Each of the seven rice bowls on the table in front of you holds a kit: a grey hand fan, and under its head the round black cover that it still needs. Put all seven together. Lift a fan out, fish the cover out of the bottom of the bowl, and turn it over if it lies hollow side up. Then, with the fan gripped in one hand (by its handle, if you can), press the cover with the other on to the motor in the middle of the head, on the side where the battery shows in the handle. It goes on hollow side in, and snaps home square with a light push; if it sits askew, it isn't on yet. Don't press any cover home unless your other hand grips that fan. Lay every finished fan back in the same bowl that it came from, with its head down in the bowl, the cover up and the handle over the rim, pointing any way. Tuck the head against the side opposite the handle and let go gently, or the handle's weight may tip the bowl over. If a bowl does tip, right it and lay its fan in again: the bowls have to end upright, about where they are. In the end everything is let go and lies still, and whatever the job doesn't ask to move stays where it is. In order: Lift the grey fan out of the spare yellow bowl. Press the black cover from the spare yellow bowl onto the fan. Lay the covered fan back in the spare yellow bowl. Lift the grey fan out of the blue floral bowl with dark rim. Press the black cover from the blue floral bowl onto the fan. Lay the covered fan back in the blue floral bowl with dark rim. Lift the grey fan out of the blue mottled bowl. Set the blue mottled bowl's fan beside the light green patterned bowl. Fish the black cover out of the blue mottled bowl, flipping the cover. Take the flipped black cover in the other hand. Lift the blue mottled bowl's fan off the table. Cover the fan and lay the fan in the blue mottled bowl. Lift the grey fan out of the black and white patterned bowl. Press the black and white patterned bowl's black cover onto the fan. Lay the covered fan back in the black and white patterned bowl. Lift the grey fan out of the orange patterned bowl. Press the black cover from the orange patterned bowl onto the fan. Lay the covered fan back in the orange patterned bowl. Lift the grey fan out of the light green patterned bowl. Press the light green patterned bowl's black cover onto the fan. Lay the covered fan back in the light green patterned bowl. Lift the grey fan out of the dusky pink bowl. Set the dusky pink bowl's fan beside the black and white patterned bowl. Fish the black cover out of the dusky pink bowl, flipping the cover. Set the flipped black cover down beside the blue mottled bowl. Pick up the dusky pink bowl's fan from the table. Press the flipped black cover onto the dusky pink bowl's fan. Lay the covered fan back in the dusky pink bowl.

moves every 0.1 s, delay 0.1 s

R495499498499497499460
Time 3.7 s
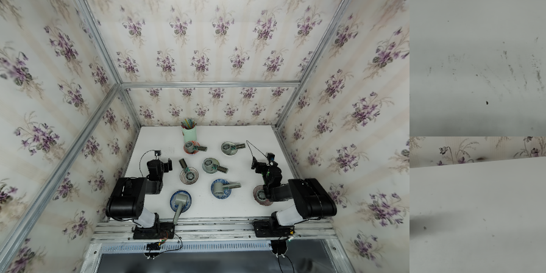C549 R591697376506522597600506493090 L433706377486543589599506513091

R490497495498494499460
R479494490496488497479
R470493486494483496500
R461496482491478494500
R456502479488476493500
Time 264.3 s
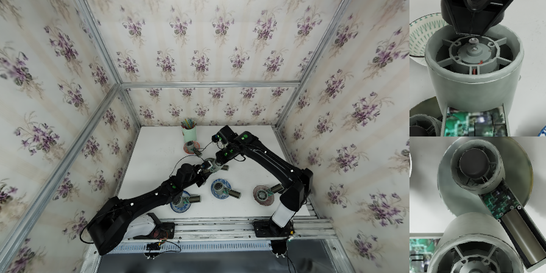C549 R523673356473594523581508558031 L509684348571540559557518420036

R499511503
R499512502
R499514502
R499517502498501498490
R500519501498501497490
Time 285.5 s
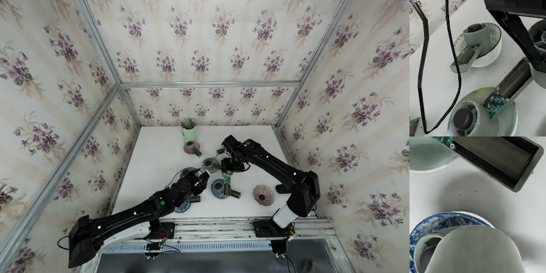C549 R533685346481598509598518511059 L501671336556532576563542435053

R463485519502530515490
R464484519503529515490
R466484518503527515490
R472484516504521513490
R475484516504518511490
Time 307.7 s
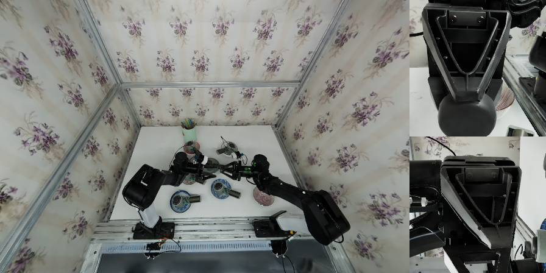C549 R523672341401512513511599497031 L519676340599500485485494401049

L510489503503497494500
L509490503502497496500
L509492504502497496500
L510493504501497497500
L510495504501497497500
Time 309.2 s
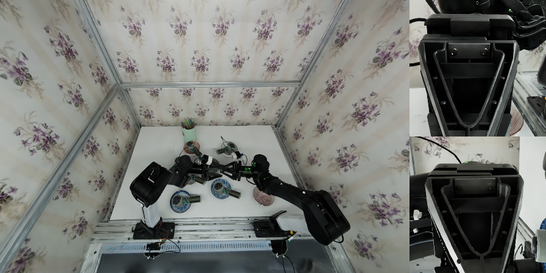C549 R523673341401512513511599497031 L525673340599494487487497401049

hold
hold
L500499499500501500460
L500498499501501499460
L500498499501501499470
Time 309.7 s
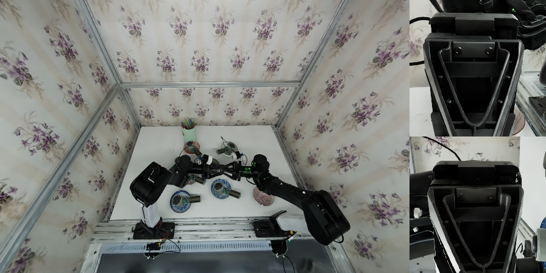C549 R522673341401512512511599497031 L525673341599494488488497401031

L500498498501501499470
L500498498501501499470
L500498498
L499498499
R500500501500500499516
R500501501500500499516
R500501500501500500514
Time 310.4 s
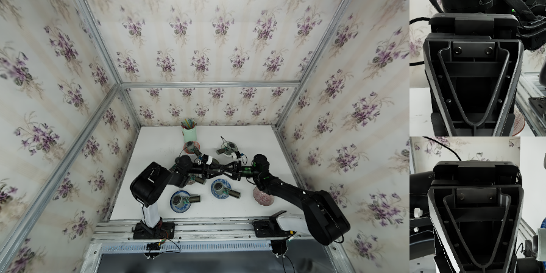C549 R522672341401512512511599496038 L525673341599493488487497401031

hold
R500502500 L500503500
R500502500 L500504501
R509501499 L500504501
R519501497 L500504501
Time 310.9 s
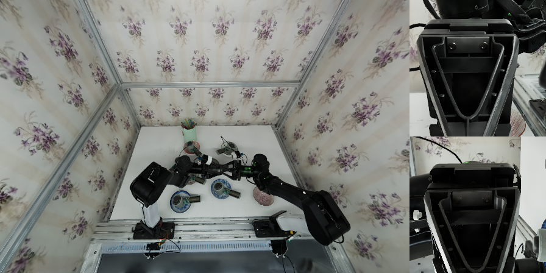C549 R522672342401511512511599497045 L525672340599492487487499401031

R529502506500505496500 L500503501
R534506512500508492500 L500503501
R531511517499509486500 L503505501497498504490
R528512520499509481500 L505507502496497506490
R529513515498507477500 L509509502495494511490
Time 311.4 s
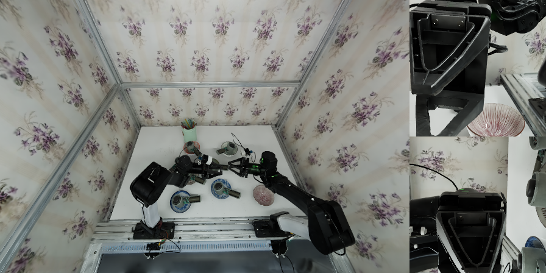C549 R534671348405518525518598500045 L525673341599494488487496401031

R533517508496506474500 L512507503496490515490
R536521500494504472500 L515507504495487518490
R537523493493502471500 L515513506494485521490
R538523489492501470500 L514521509492484524490
R539524487490500470500 L513526509491483526490
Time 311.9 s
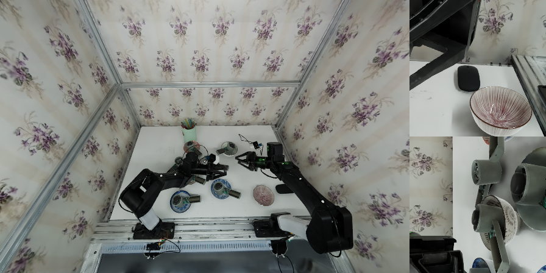C549 R546671355417544535547588501045 L531675340599511497498488401031

R540524486489500470500 L512525509491483526490
R540523486489500471500 L510523508492483525490
R540521485490500471500 L508521508492483525490
R541519486490500471500 L507519507493483525490
R542517487490500471500 L507519507492484525490
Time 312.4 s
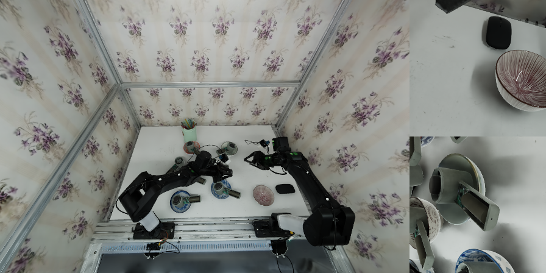C549 R560675355436569535573569497045 L537682342592537509518479404031

R542515488490500471500 L507522507491483526490
R542514488491501471500 L506527507490483527490
R543513488491501471500 L504531506489483527490
R542512489491502473500 L503530505489483527490
R542511490492502474500 L502528504489483527490
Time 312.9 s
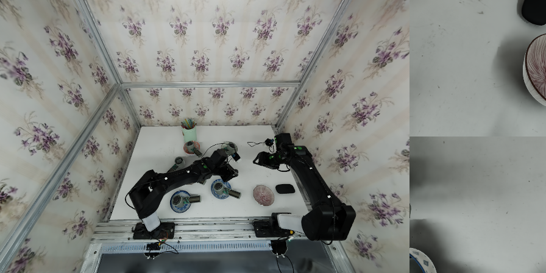C549 R576678354468589532593536493045 L545686344575564519541479411031

R537510490492502476500 L502526504490482527490
R534508491493502478500 L501526502490483527490
R529507492493502482500 L499527501490483527490
R525506493494502485500 L496528501490484527490
R519505493494502489500 L494529500490484527490
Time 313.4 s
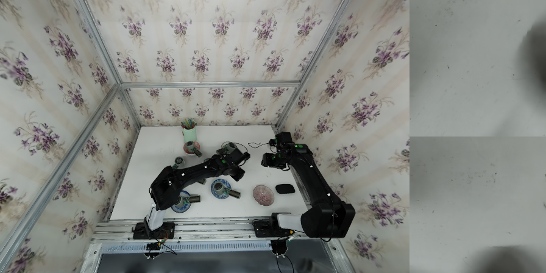C549 R587679353491595530599512491045 L552691345554581522558482421031

R514504493495502491500 L493530499490485526490
R509503494495502494500 L491534498491486526490
R506503494495501497500 L490537498491487525490
R504503494495501499500 L487543497492490522490
R503503494495501499500 L484546496494493519490
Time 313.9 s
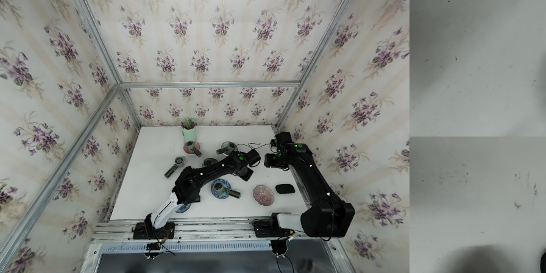C549 R591680353502596529600501491045 L559701347528594519574491433031

R502503494496501500500 L482535495496496515490
R502502495496501500500 L486530498498497511490
R501501496 L492524500499498507490
R500501498 L495525501500499506490
L496527502500499505490
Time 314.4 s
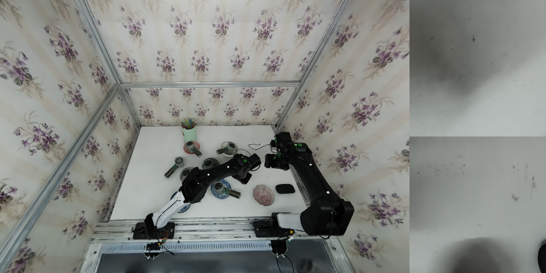C549 R592681352502597525600500491045 L556712346516598514577497437031

L496527502500499505490
L495524501500500505490
L494522501500500505490
L493522501500500505490
L493522500499500506490
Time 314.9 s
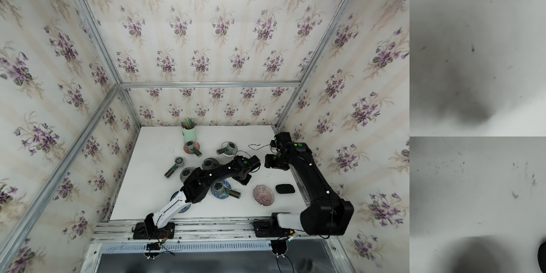C549 R592681351502597524600500491045 L557717347515598514577497437031

L493523500499500506490
L493521500499500506490
L494514501500500504490
L495508502501500503490
L495506502501500503490
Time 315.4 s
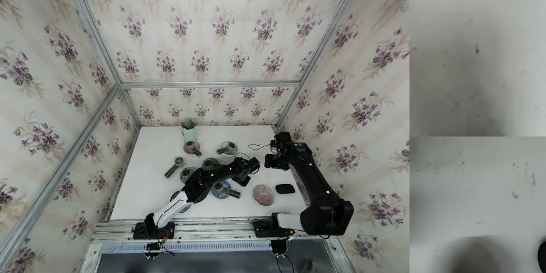C549 R592681351502597524600500490045 L556722347513598513577498437031

L494506501501500503490
L494507501501500504490
L494506501500500504490
L494506500500500503490
L495505499
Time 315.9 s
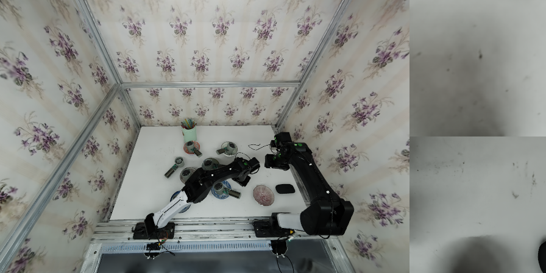C549 R592681351502597524600500490045 L556723347512598514578499437031

L496502499
L497501499
L498501499
L498501499
hold
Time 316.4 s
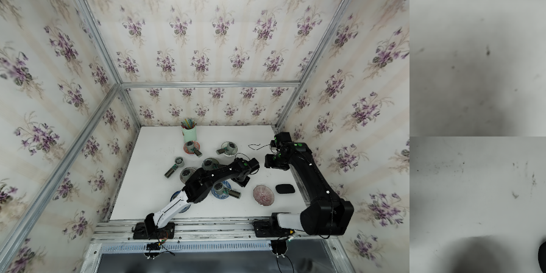C549 R592681351502597524600500490045 L555724347511598514578500437031

hold
L499500499500500501514
R500500499 L499500499500500501514
L498491499500500500513
L499481498
L499466498501500497500
L501451498503500495500
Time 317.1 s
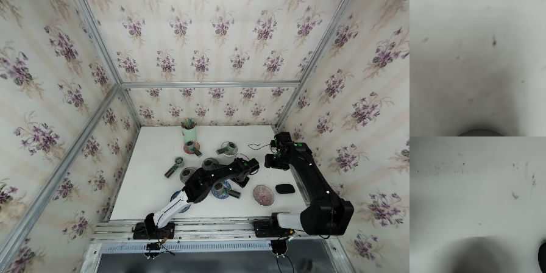C549 R592681351502597525600500490045 L554724346508599513578502437043

L504439499504500492500
L501428500505500489500
L498424501505499487500
L492426500504499487500
L493446500502499490500
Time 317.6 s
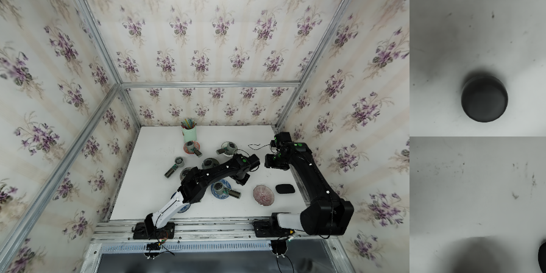C549 R592681351502597525600500490045 L551709345512598515578500437043

R496503499 L485458501500499490500
R492506498499498500500 L478464501499499489500
R488509498498497499500 L471461501499498486500
R489508498498497499500 L486457505502499484500
R483512498496495499500 L490452507503499481500
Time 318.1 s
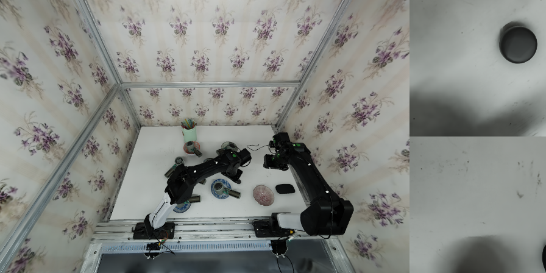C549 R590682351502597524600500492045 L539699345515598513580496440043

R479518497495494499500 L490455506503500480500
R472524496493492499500 L479459504502500481500
R479520496494494499500 L486463505503500483500
R478520497494494498500 L487463506505501482507
R475521497494493498500 L485466505507502481507
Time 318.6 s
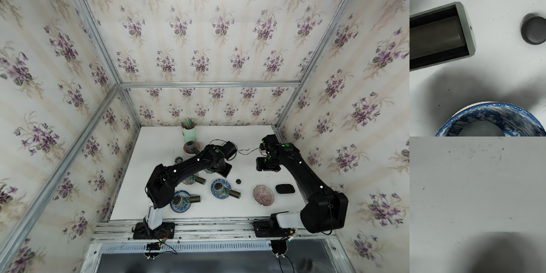C549 R581687350500598518600500501045 L528690346527595514582485444045

R468526495493491498500 L475469504507501481500
R477521496494494498500 L484468506508501483500
R480519496494495499500 L486468509511502482500
R479518497495495499500 L484473508513503481500
R474521495494493499500 L473479508514502481500
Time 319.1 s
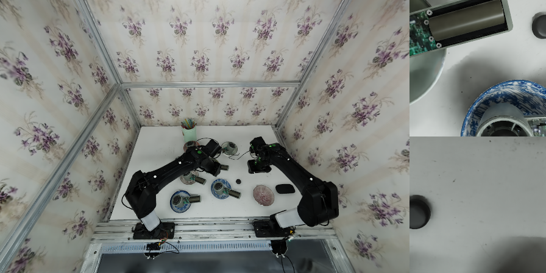C549 R572693349500599512599499510045 L516685347537591519581479445049

R479518495495494499500 L483475509513502483500
R482516495495495499500 L487472511516503483500
R483516495495495499500 L486474511517504482500
R480517494494494499500 L473480510518503482500
R484514495495495500500 L483477510516503485500
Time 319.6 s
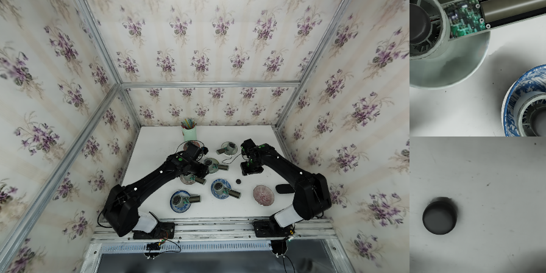C549 R564699349501600507598498520045 L500687347547584528580474445049

R486511496496497500500 L486473511518504484500
R487509497496497500500 L485474511519505483500
R484510496496496500500 L472478510519504483500
R487508497497497500500 L482476509517504486500
R489504499498497501500 L486474509519506486500
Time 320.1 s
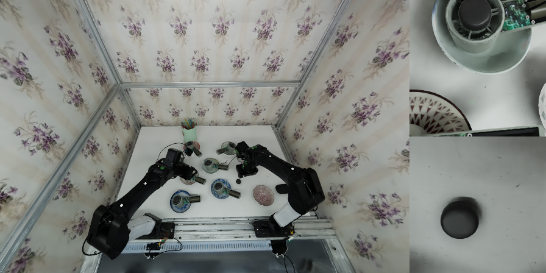C549 R559704347501600502597498525045 L484688349554574540579471446050

R491503500 L483477509521507486500
R490503500498498501500 L472482508522506486500
R491503499 L482479507520506489500
R493501499 L486480507522508491500
R495500499 L484484508524508492500
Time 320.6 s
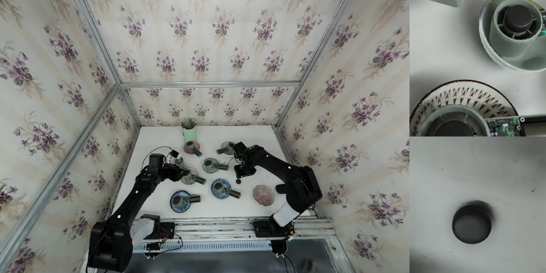C549 R557705347501600501596499526045 L472689350560563550578469445050

R495500499 L474491508525506492500
R495500499 L482487507523506494500
R495500499 L486486507525507496500
R497501499 L484490509527507498500
L475498509527505498500
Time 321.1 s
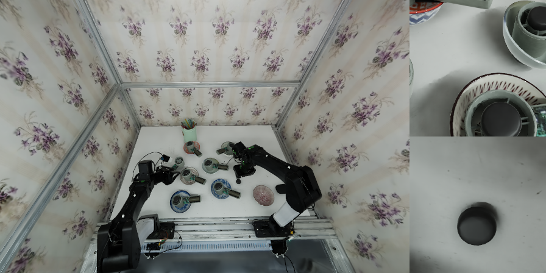C549 R556705347500600501596500527045 L461694351562551559577473442050

L483494508523506499500
L484492509526507501500
L482492510528507502500
L479497509526505502500
L483498511525506503500
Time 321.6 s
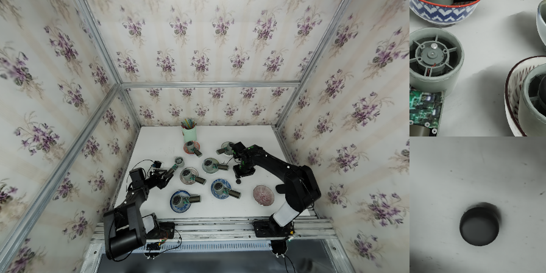C549 R556705347500600501596500527045 L450703352561541568578479442050

L487492514525507504500
L489491514524506505500
L493486512521505505500
L498485512518506504500
L501485513516506504500
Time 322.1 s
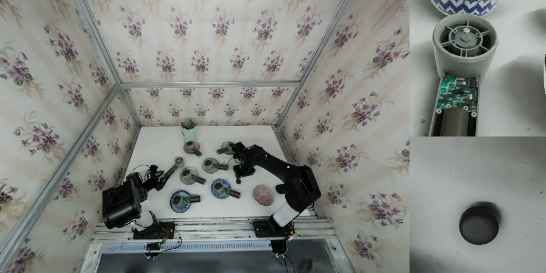C549 R556705347500600500596500527045 L444709354561533572579488439050

L502489513513505503500
L503489513512505503500
L502487512511504502500
L503488513509504502500
L503489513508503502500
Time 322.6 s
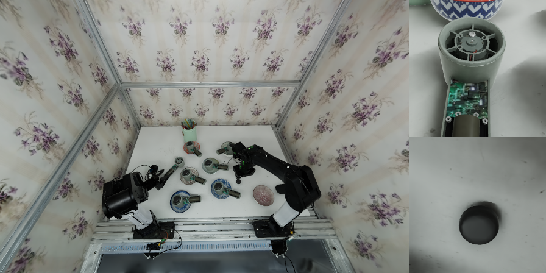C549 R556705347500600500596500527045 L444710356561531573578493438050

L502489514508503502500
L500488513508502502500
L498486512508502502500
L499486510508502501500
L499486509507502501500
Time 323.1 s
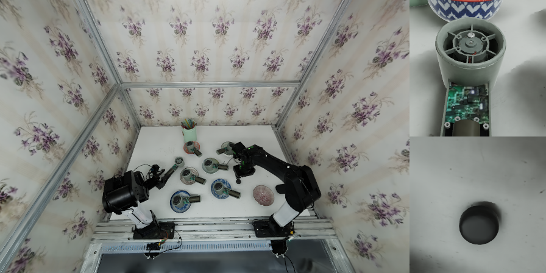C549 R556705347500600500596500527045 L445711358562530573577493437050

L500487509507502501500
L500487508507502501500
L500488507506502501500
L500491504504502500500
L502495501502502500500
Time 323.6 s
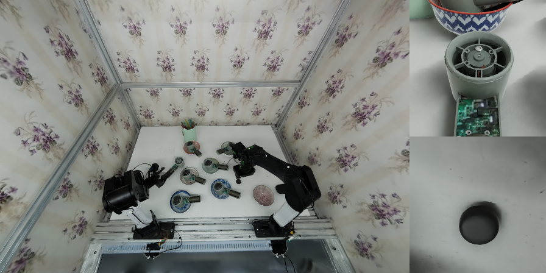C549 R556705347500600500596500527045 L444709360561528574577497437050

L502497499
L502498499
L501498499
hold
hold
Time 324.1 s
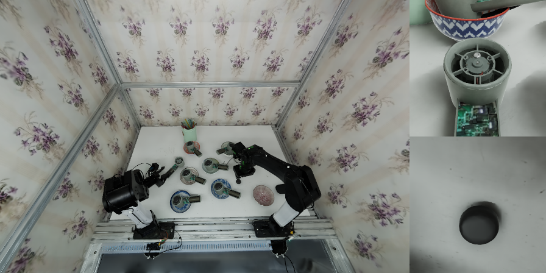C549 R556705347500600500596500527045 L445708360563527573576498435050

hold
hold
hold
hold
hold
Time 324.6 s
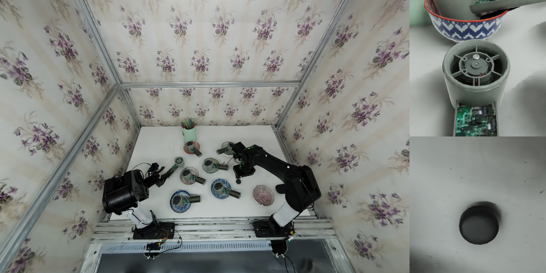C549 R556705347500600500596500527045 L445708360563527573576498435050

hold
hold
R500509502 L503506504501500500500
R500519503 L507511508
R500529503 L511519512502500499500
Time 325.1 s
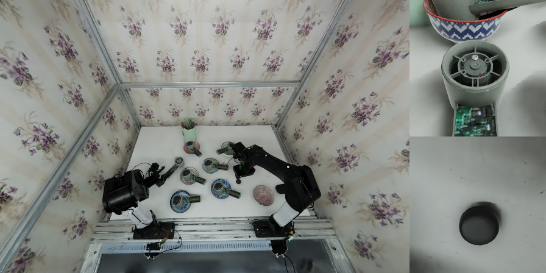C549 R556706347500600500596500527045 L446708360564526572575498434050

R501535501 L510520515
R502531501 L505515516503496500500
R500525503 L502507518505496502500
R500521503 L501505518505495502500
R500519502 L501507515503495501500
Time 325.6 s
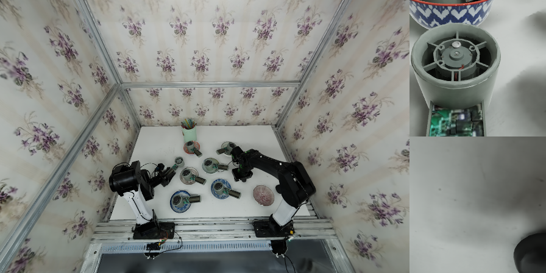C549 R556716347501600499596499527045 L451715364566525570573497432050

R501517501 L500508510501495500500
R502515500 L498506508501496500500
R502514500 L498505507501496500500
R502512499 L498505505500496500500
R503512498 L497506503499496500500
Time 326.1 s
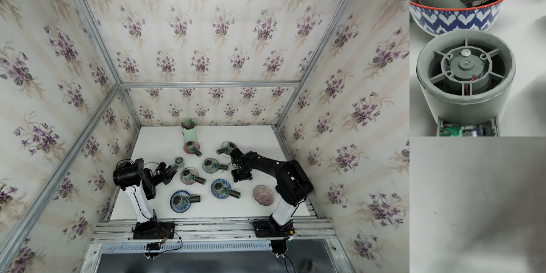C549 R555720348500600500596500527045 L453717367566524571574499432050

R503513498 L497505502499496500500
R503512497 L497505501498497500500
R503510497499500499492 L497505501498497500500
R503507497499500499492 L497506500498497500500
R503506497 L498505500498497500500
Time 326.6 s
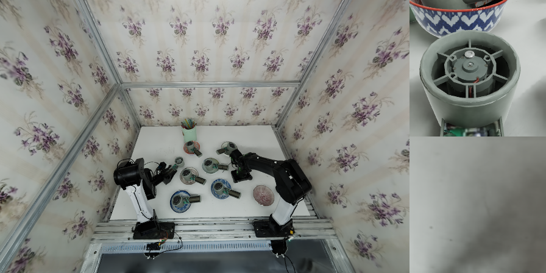C549 R555723348500600500596500527040 L452717368565524572574500433050

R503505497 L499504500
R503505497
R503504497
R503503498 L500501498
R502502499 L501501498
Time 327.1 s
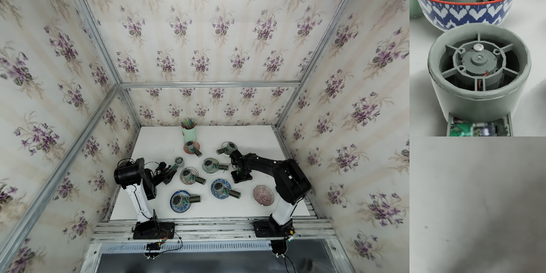C549 R555724348501600500596499527038 L452718368563525574576499435050

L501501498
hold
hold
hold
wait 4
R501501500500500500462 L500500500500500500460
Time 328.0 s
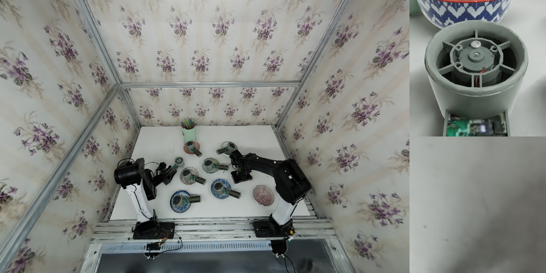C549 R555724348501600500596499527038 L452718368563525574576498435050

R501501500500500500462 L500500500500501500460
R502501499500500500484 L500500500500500500465
R502501499 L500500500500500500465
R502501499 L500500500500500500465
R502501498
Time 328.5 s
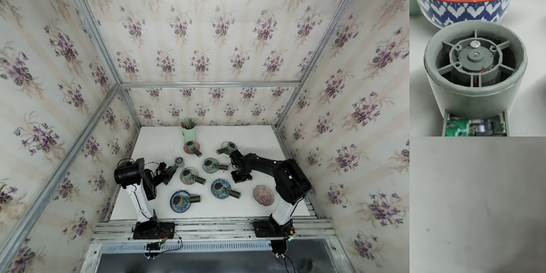C549 R555724348500600500596500527000 L452718368563525573576498435036

R502501499
R502501498
R502492499 L499491498
R502484499 L497482497
R502465499 L497462496
R501445499 L496443497
R495426504503499502500 L503433495502502502490
R492418504504497503500 L512437490499503502490
R487430499504495503500 L526458487496505503490
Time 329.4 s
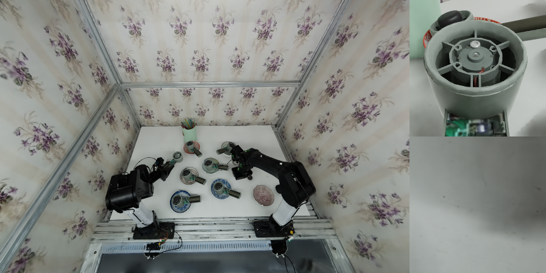C549 R555714349501600500596499527000 L451702367562523575577503436036

R482444495503492504500 L534476487494504505490
R477453493504491504500 L536488488494503507490
R482464495503493504500 L521492494496500506490
R479461498505493506500 L519486497500499508490
R477459500507492508500 L522481499503499509490
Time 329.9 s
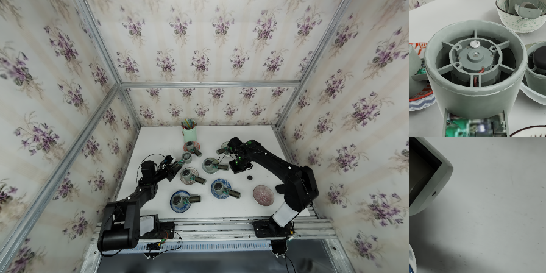C549 R548695351497600506594501535000 L466691360568530567570503428036

R470453502509490509500 L532473497506500511490
R475460501507492508500 L523474500507500508490
R477460500507492508500 L521476501507498508490
R478462500506492508500 L522479502506497509490
R474459500507491509500 L532476498507499510490
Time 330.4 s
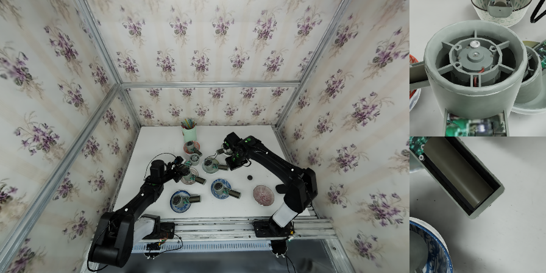C549 R540685352490599513590503543000 L478689356567538564565510425036

R478465500506493508500 L523473501508499507490
R479469499505493507500 L521475503509497507490
R480470499505493506500 L523477503509497507490
R479470500505493506500 L529477501509499507490
R477470501505493507500 L533477501509500507490
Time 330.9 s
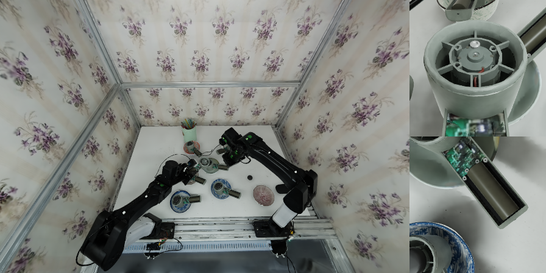C549 R533675353483597519586505551000 L492688351566545560558519421036

R478471501505493507500 L533479502509499507490
R484477499503494505500 L521480506509497505490
R486480498503495505500 L518479507509497503490
R488482498502496504500 L517477507509497502490
R490484498502497504500 L517476508508497502490
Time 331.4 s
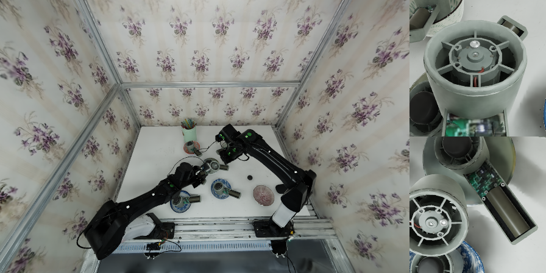C549 R528670354479595522583505555000 L503689348564551558552527419036

R491486498502497504500 L517475507508498500490
R492493499501497504500 L509476509507497499490
R490498500501498504500 L504477510507497498490
R490498500501498504500 L501477510506497497490
R490502501501498504500 L503476509507498496490
